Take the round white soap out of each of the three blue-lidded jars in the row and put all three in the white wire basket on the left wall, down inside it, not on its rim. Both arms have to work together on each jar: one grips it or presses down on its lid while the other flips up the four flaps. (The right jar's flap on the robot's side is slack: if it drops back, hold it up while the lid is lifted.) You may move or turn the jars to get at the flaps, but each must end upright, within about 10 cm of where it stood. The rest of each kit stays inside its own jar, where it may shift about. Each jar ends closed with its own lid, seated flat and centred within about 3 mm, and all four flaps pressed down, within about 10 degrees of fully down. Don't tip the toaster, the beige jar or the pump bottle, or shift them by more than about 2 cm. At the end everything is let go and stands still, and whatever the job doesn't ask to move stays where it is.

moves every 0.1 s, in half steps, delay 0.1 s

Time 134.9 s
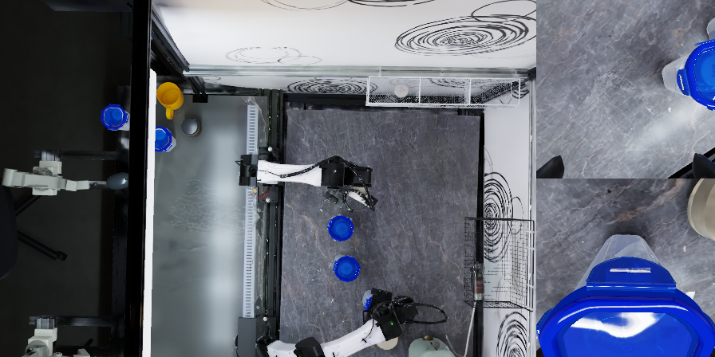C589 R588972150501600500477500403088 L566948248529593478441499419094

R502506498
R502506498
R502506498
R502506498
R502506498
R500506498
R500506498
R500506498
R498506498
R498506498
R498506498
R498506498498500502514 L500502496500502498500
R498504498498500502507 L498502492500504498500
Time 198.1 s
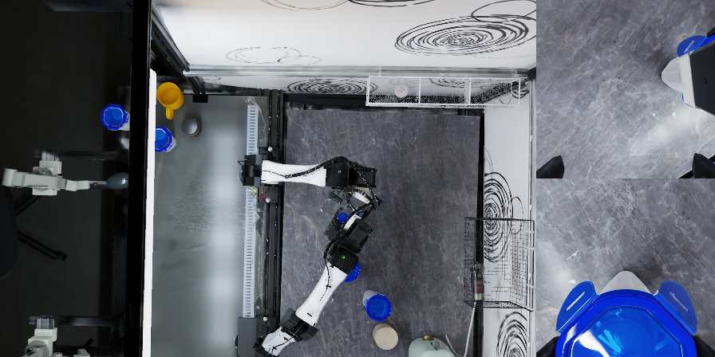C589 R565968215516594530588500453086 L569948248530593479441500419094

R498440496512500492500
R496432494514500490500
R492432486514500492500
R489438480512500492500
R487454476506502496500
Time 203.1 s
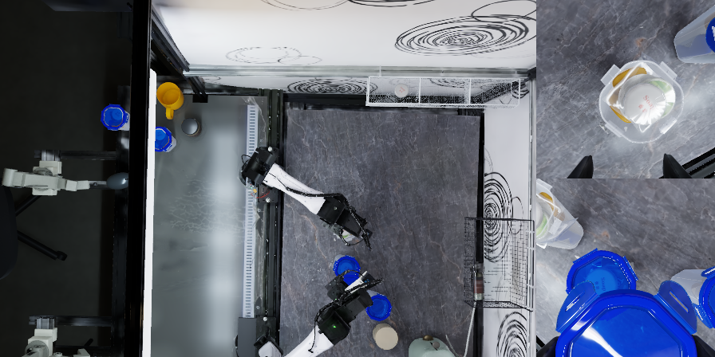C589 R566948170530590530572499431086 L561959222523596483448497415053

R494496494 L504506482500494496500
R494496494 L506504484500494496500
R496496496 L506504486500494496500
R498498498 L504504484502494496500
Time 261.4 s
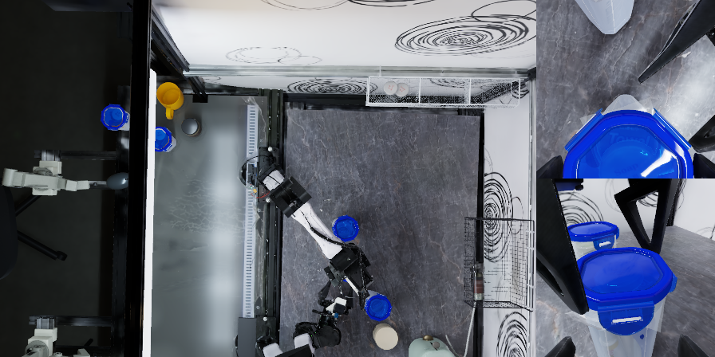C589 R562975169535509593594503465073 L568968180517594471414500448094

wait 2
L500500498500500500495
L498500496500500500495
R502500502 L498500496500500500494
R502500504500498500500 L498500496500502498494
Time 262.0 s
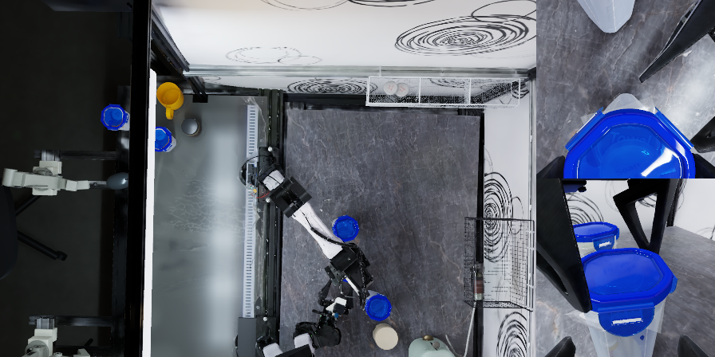C589 R563975169535509593594503465073 L568969180517594472414500448089

R506498510500496500500 L498500496500502500494
R506500514500494500500 L498502496500502500494
R506504518500492502500 L498504496500500500495
R502512518498492504500 L498508496500500500495
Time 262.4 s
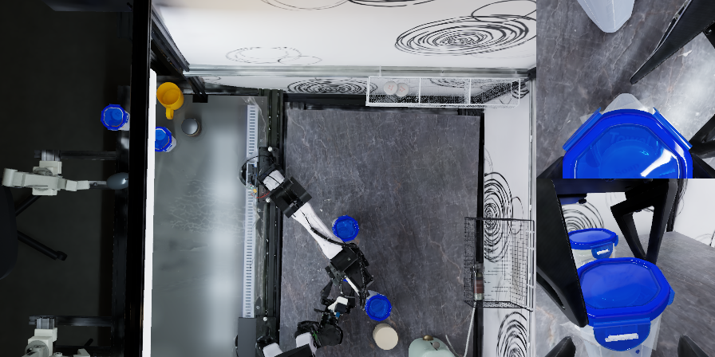C589 R565973171534507594594500466073 L568969180517594472414500448085

R501512522498490504500 L498508496500500500507
R499510524498490502500 L498506496
R497512522498490504500 L498508496
R499512520498492504500 L498508498
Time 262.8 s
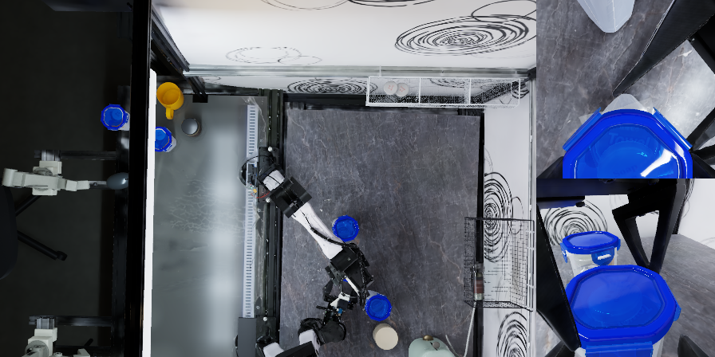C589 R565973174531506595595500469073 L568969180517594472414500448085

R498512512498494504500 L498506498
R500512512498494504500 L500508498
R502512512 L500506498
R502510516498496502500 L500506498
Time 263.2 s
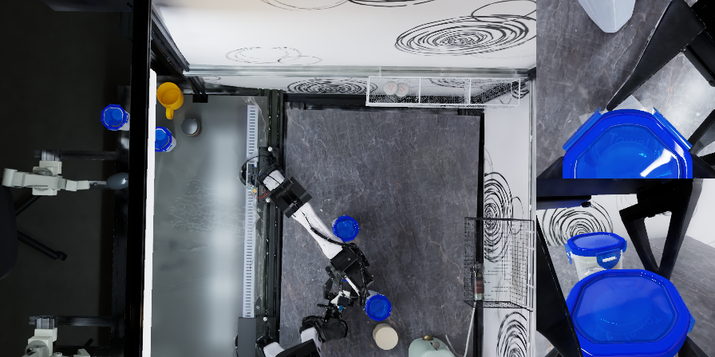C589 R565974177527506596596500473073 L568969180517594472415500448085

R502510516498496502500 L500506498
R502512512 L498506498
R500514508 L498506500
R500512506 L498506500
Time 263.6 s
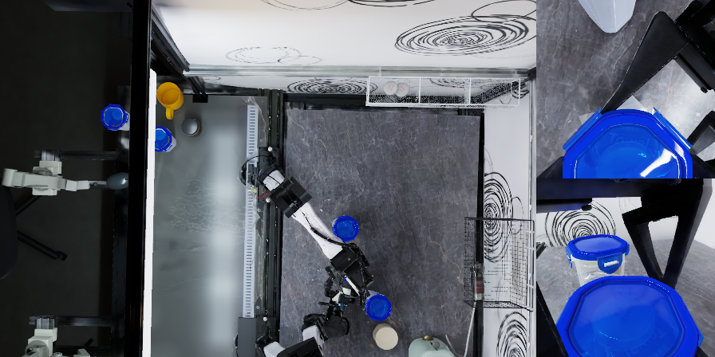C589 R566973179525505597597499475073 L568969180517594472415500448085

R500512506 L498506498
R500512504 L500506498
R500512504 L498506498
R500512504 L498506498
R500510502 L498506498
R500510502 L500506500
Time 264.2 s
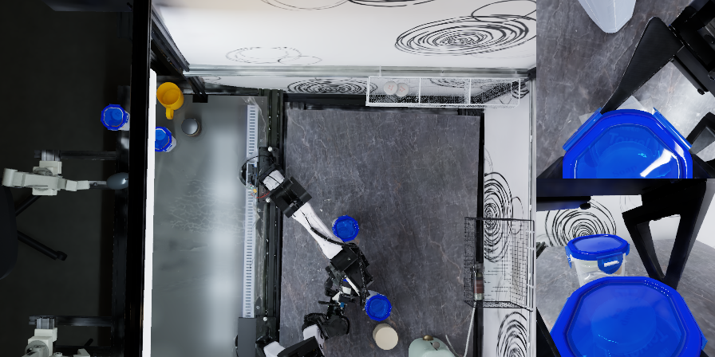C589 R566974180525505597597499475072 L568969180517594472415500448085

R498508500 L498506498
R498508500 L498506498
R500506498 L498506498
R498506498 L500506500
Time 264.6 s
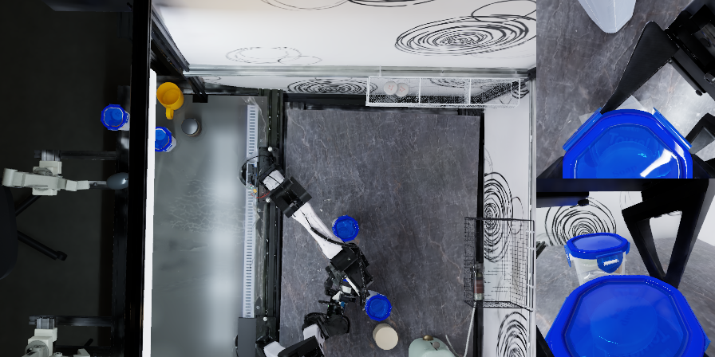C589 R566974180525506597597500475072 L568969180517594472415500448085

R498504498 L498506498
L498506498
R500496498 L498506500
R500494498 L498506500
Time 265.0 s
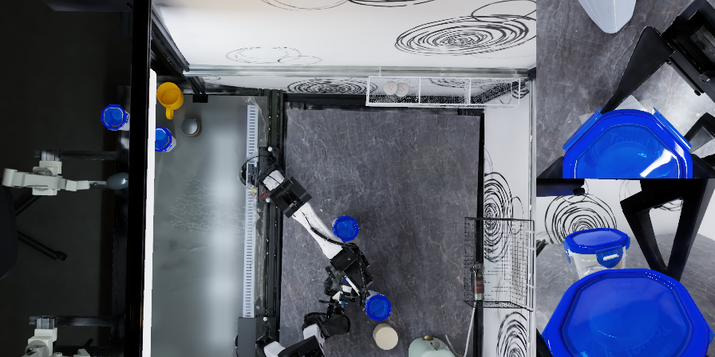C589 R566976180525508597597502475072 L568969180517594472415500448085

R500494498 L498506500
R500494498 L498506500
R500494498 L498506500
R500494498 L498506500
R500496498502498498507 L498506500
R500496498502498498507 L498506500
R500498498502498498513 L498506500
R498500500500498500509 L498506500
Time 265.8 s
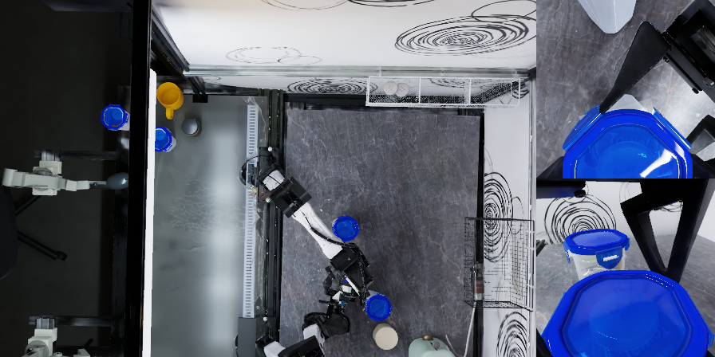C589 R566975180525507597597501475082 L568969180517594472415500448085

R500500498500498500505 L498506500
R502500496 L498506500
R500502496500500500494 L498506500
R500502494500500502494 L498506500
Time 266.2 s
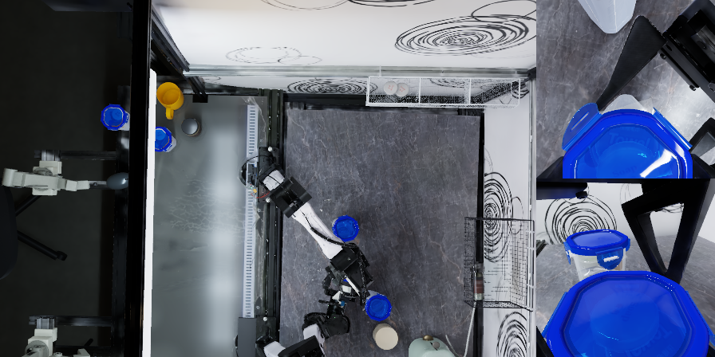C589 R566975180525507597597500475086 L568969180517594472415500448085

R500504490 L498506500
R498508486498502504500 L498506500
R496510482498504504500 L498506500
R493510480498504506500 L498506500
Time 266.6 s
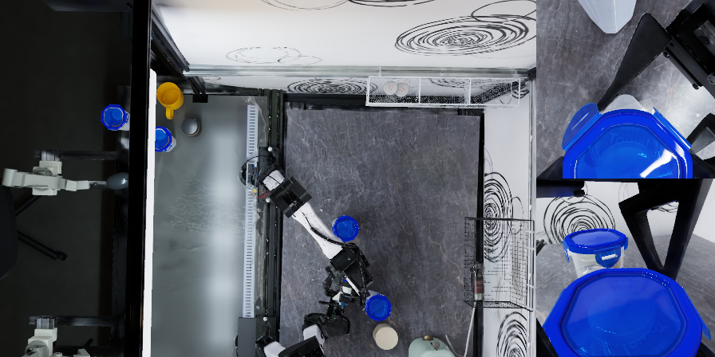C589 R566976179526507596597501474081 L568969180517594472415500448085

R493504472498506504500 L498506500
R495498464500510502500 L498506500
R491492448500514502500 L498506500
R488488440500518500500 L498506500
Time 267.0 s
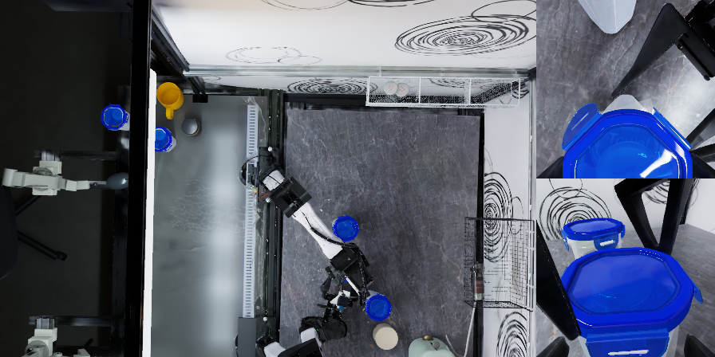C589 R564978174529510595595504470081 L568969180517594472415500448085

R491486452500514500500 L498506500
R493488458502514498500 L498506500
R495492462500514500500 L498506500
R495496460500514502500 L498506500
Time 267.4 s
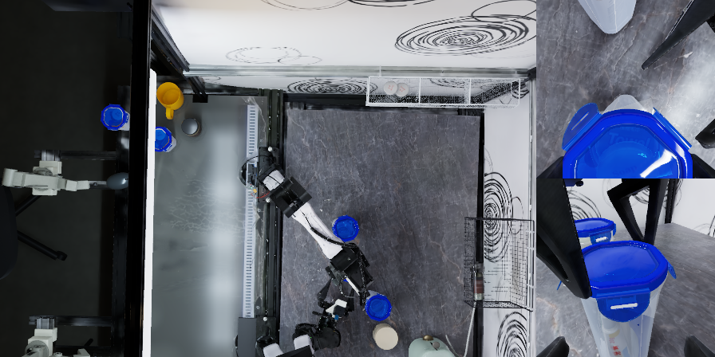C589 R562977167536510593593504463081 L568969180518594472415500448085

R497490466502512500500 L498506500
R499494472500510500500 L498506500
R497500478500508502500 L498506500
R497496480500508502500 L498506500
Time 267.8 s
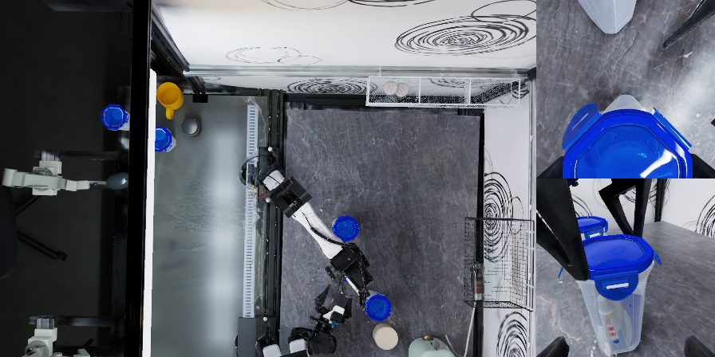C589 R561976162542510590591504458081 L568969180518594472415500448085

R497498480500508502500 L498506500
R497498478500508502500 L498506500
R499500478500508504500 L498506500
R500502484500506504500 L498506500
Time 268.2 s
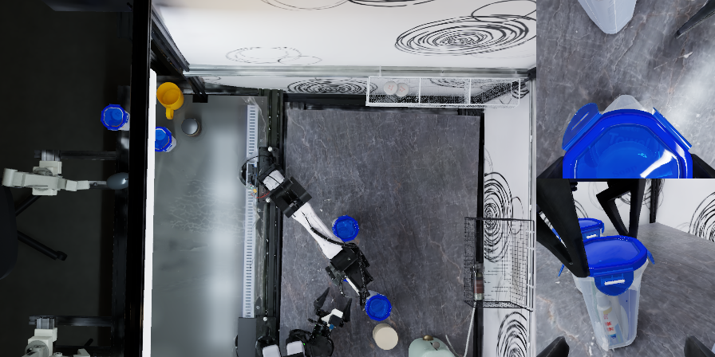C589 R561975159545509589589503455081 L568969180518594472415500448086

R500502490 L498506500
R498506496 L498506500
R498506496 L498506500
R498504496 L498506500
R500504496 L498506500
R500504496 L498506500
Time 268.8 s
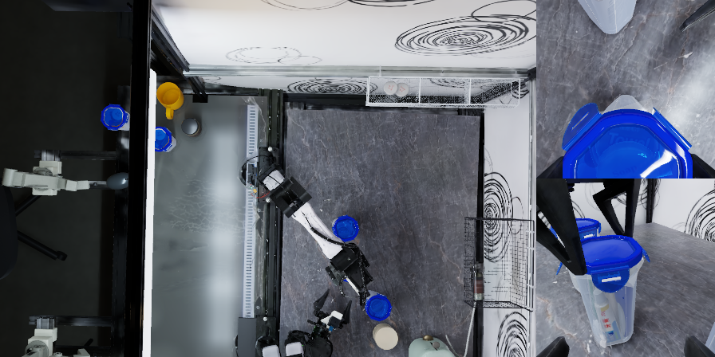C589 R561975158546509588589503454081 L568969180518594471415500448086

R500504498 L498506500
L498506500
L498506500
L498506500
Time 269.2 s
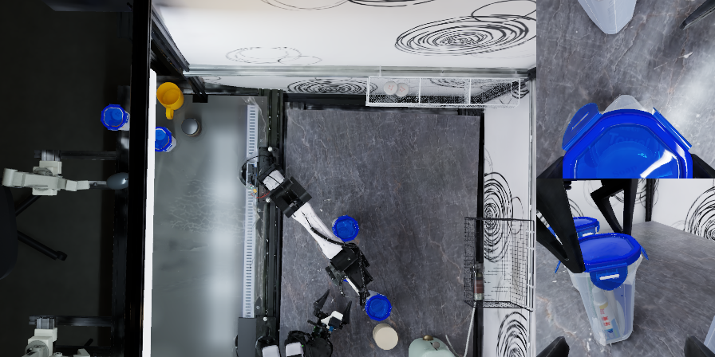C589 R561976157546510588588504453081 L568969180518594471415500448086

L498506500
L498506500
L498504500502500500505
L500502500
L500500500500500500514
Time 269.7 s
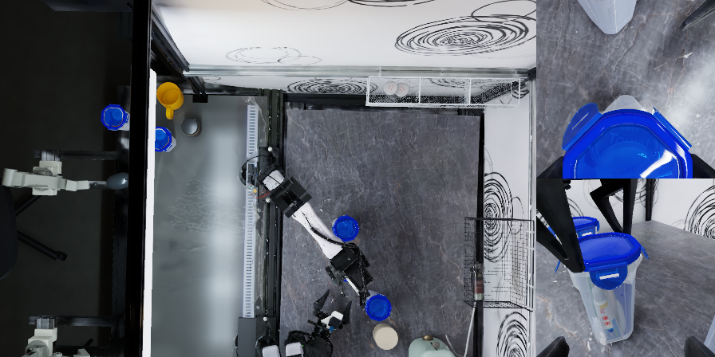C589 R561976157546510588588505453081 L568969180518594471415500448085

hold
L500498500500500500507
L500490500
L500482500
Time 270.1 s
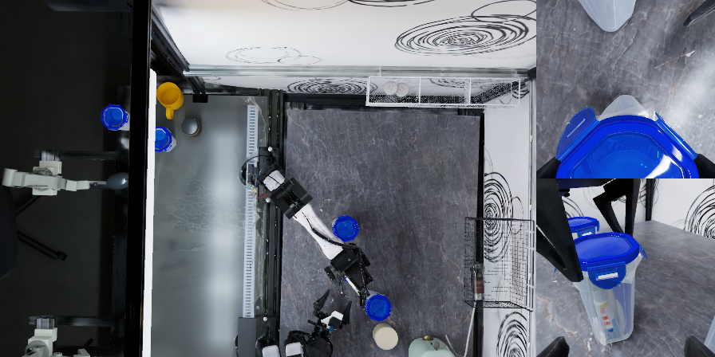C589 R561976157546510588588505453081 L568971180517594472415500448094

L498480500
L498476502
L498472502496500496500
L498468502496500496500
L498462502494500494500
L498456504494500494500
L498448504492500492500
L496440504490500490500
L496430504488500488500
L494424502484500486500
L490424500484498484500
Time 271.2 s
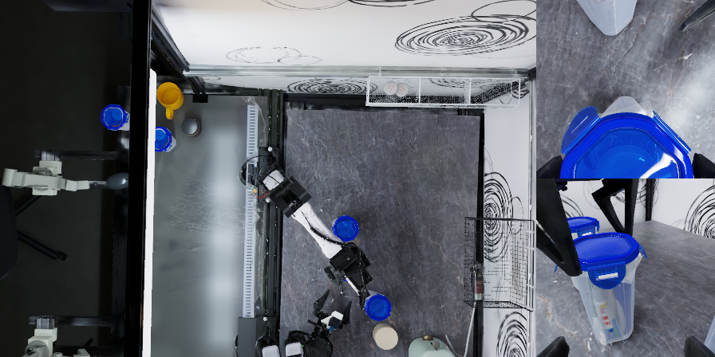C589 R561976157546510588588505453081 L568968179519594470415500447094

L482428490477496477500
L475430481473492471500
L469428471465488463500
L473420461459484455500
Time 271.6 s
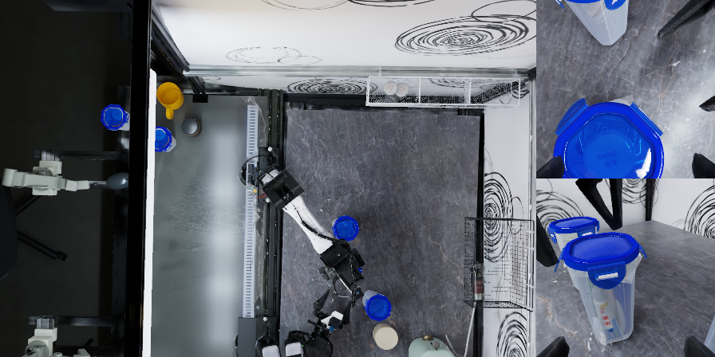C589 R561976157546510588588505453081 L562964177528589463415504447094

L475418459455480451493
L479414459455478451493
L497420470461478461500
L503424476461476463500
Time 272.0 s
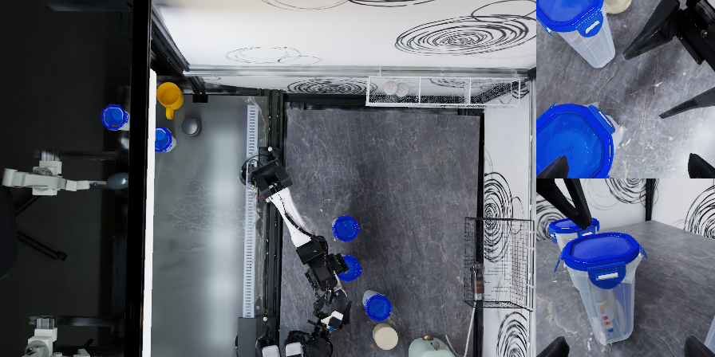C589 R561976157546510588588505453081 L553960171544576452419511443088

L504432482463476465500
L496440488465478467500
L500436488471484473500
L506438494471484475485
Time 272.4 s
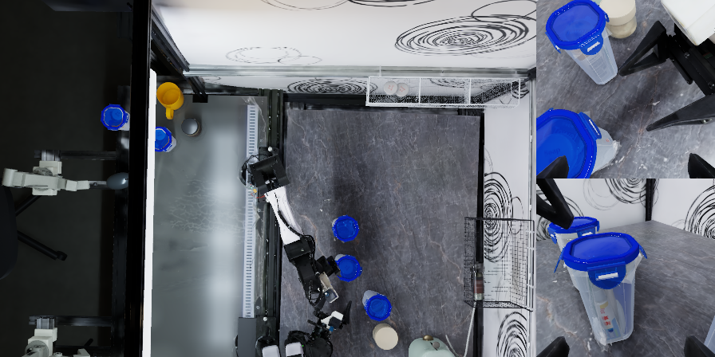C589 R561976157546510588588505453081 L551960169555566449424515437088

L508440498471484477485
L502450502473484479492
L498452498473486481500
L500450498473486481500
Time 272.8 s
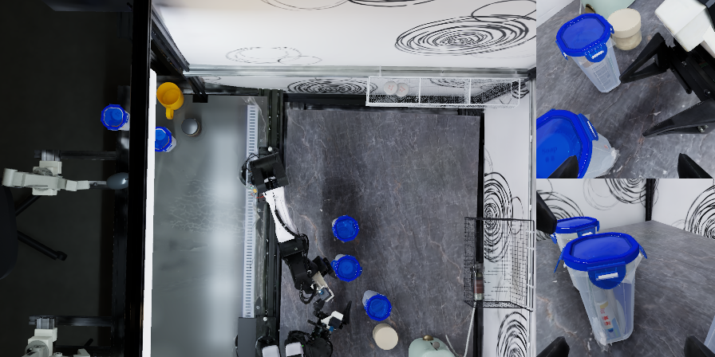C589 R561976157546510588588505453081 L549960168563558448429517432073

L500450500473486479500
L504446500476488483500
L508442500478490487500
L512440502482492490500
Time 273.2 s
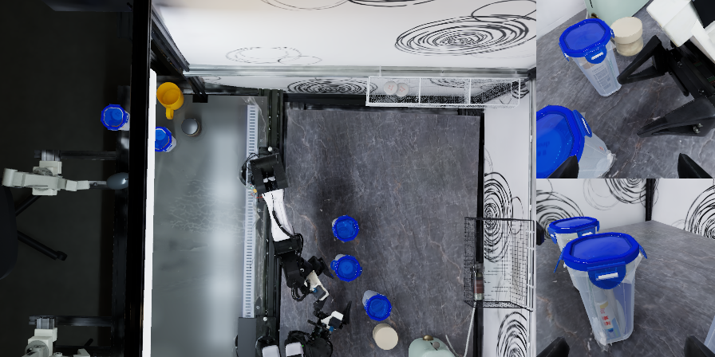C589 R561976157546510588588505453081 L548961168567552447431518430073

L510446502484494492500
L510450504486496494500
L508452504488496494500
L506458502490496494500
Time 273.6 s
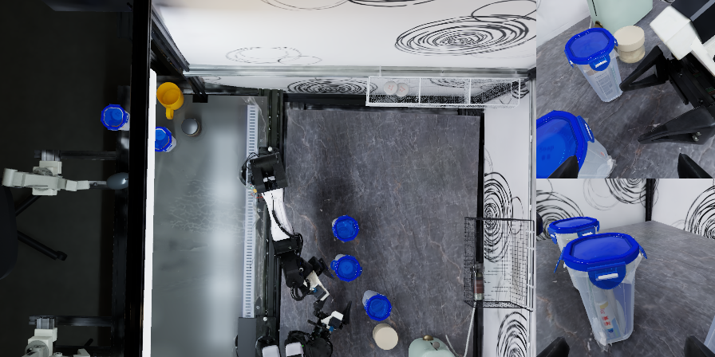C589 R561976157546510588588505453081 L548958168569548446433516428073

L506472500492498496500
L504484498
L502488496
L502490498
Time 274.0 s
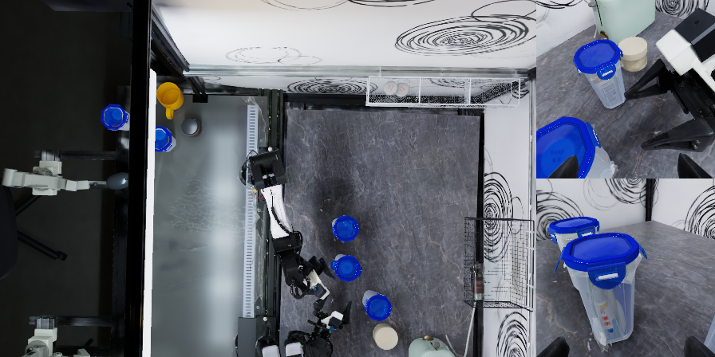C589 R561976157546510588588505453081 L549955168571546446434515427073

L502492498
L502496498
hold
hold
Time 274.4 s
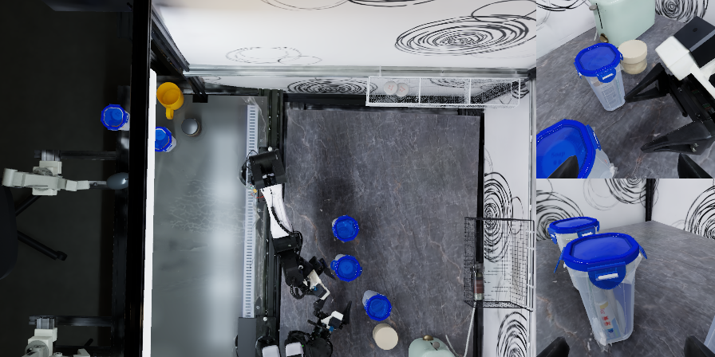C589 R561976157546510588588505453081 L549954168571545445434514426073

R498494506498498498500 L486518504492494490500
R498488512498496498500 L470536511481488478500
R499478520496492496500 L463560531475482471500
R503472528492488496500 L461570545471480471500
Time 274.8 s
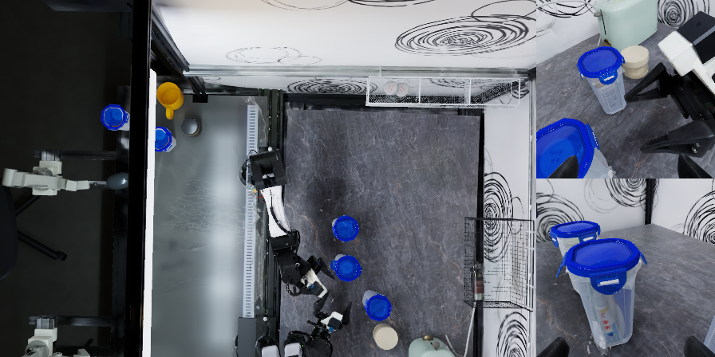C589 R561973157546509588588503453081 L547957169574538445436514424073

R505480526490488498500 L483544540473478475500
R505478534484484500500 L497534544471478477500
R503482542478482505500 L499532550471478479500
R501484540480482507500 L499538552478482485500
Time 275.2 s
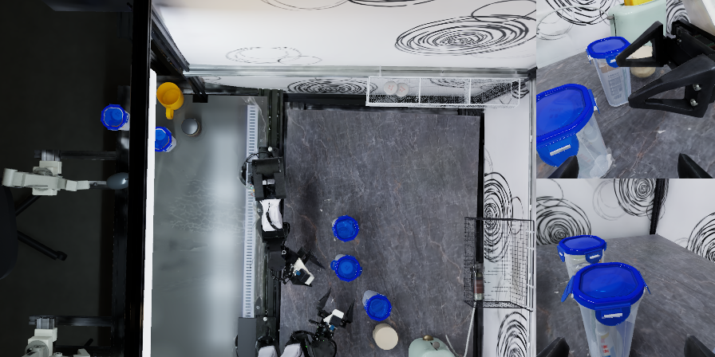C589 R562964163540509591591494460081 L543968176583521448445511417073

R503484548472480507504 L497536552484486488500
R507494554462478511500 L503526550482488490500
R503502544466482511500 L501520540488492492500
R505506542462482511510 L501520532496494494500
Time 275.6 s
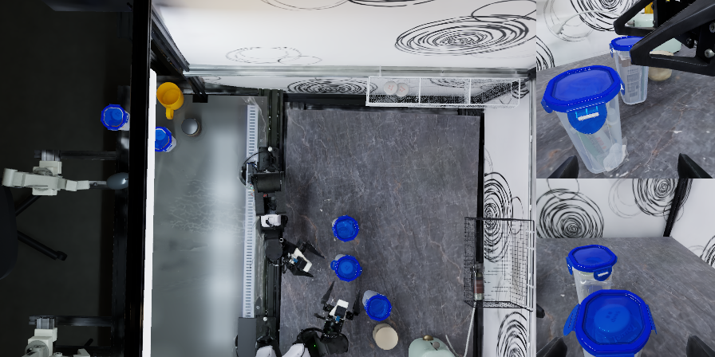C589 R565957170532516594595487470084 L543973182587514452451507413073

R503524542454482515510 L503512526496494496500
R507520550448476513505 L501516522
R505524546444476511500 L497524520508498498500
R495542522454484513500 L494524516510500500500
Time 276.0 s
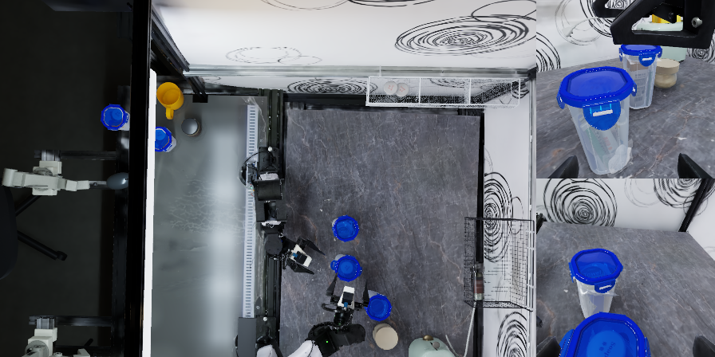C589 R568952178522531593597483483093 L544972184588509454453502412073

R484550514452482513500 L494526514512502500500
R482548510450480511500 L494528514514502500500
R486534514446474507500 L494528512514502500500
R482530508444472503500 L496524508514502500500
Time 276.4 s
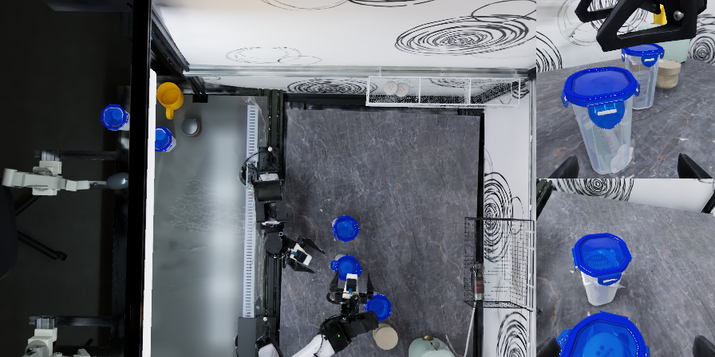C589 R569953182513549586598482495093 L544972185588509454454502411073

R476536495442470505500 L498516504510500500500
R470544485440468506500 L498508502
R467546477440466506500 L498508502
R465546473440466506500 L498506502
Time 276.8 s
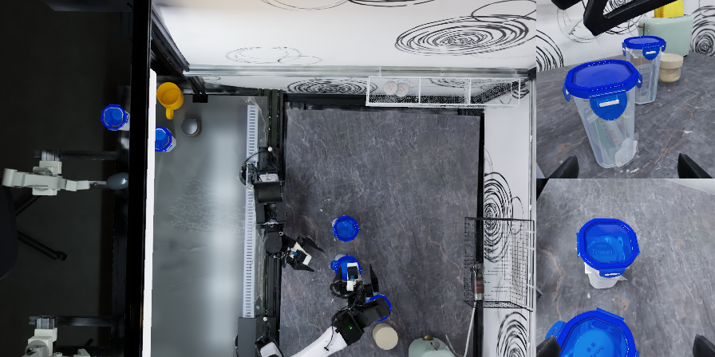C589 R570953185503569572597479515093 L543974186588510454454506412073

R465544469442464503500 L500504502
R467544467442464503500
R469544463444464503500
R469542463446464503500
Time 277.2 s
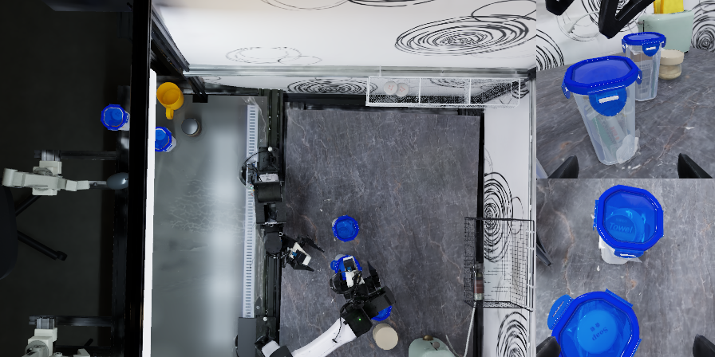C589 R570955184497582558593481532093 L543975186588511454454507412073

R469538465454468505500
R471532467462474507500
R473524473472482509500
R475520479478488509500
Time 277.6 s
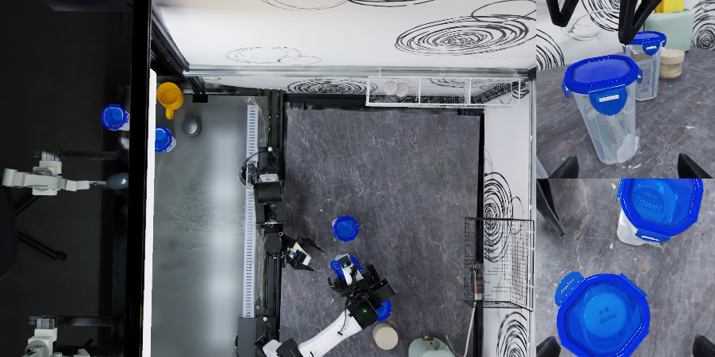C589 R569958181493590543587485546093 L543975186588511455454508412073

R476516485484492508500
R478516489486494508500
R478514491488494510500
R480514491488494510500
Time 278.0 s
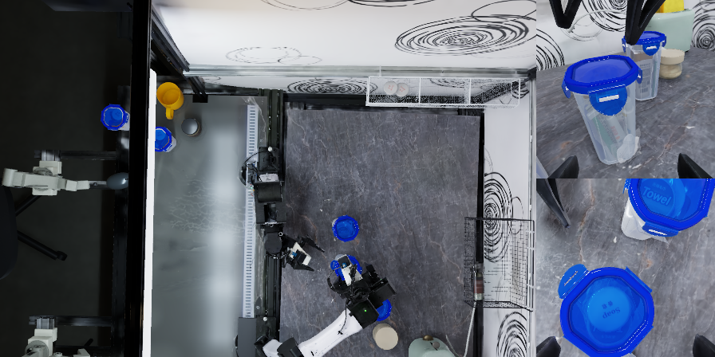C589 R569959180493592540586486548093 L543975186588511455454508412073

R482512492490496508500
R488510492492498506500
R492504494
R496502496
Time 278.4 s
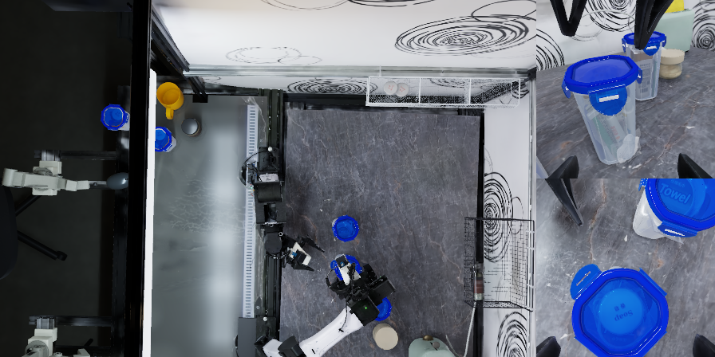C589 R567960179489593535586491551093 L543975186588511455454508412073

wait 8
R500502504
R500506506
R498510508500498502500
R496516510
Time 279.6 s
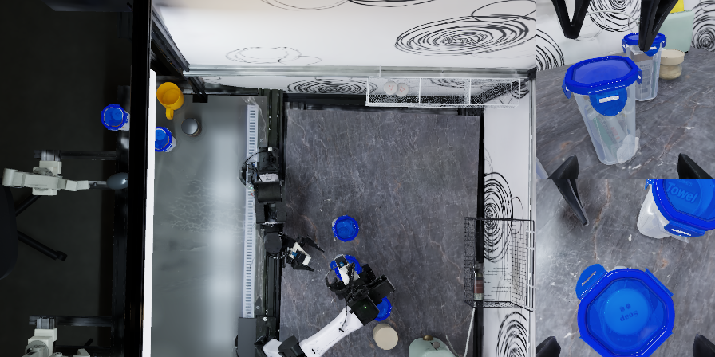C589 R566960179488593534586492551093 L543975186588511455454507412073

R496518510
R496516508
R494516506498500504500
R494514502
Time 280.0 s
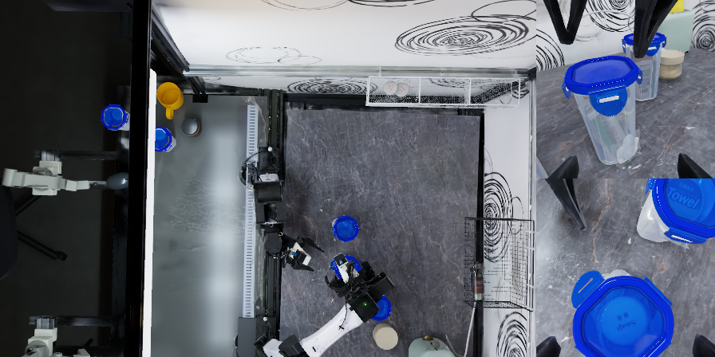C589 R566962181488593535585491552093 L543975186588511455454507412073

R494514500
R496510498
R496506498
R496506498
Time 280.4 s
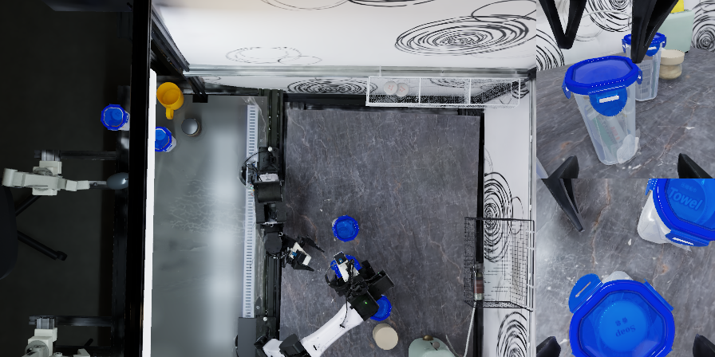C589 R566963181487593534585493553093 L543975186588511455454507412073

R496506498
R496506498
R496506498
R496504498
R498504498
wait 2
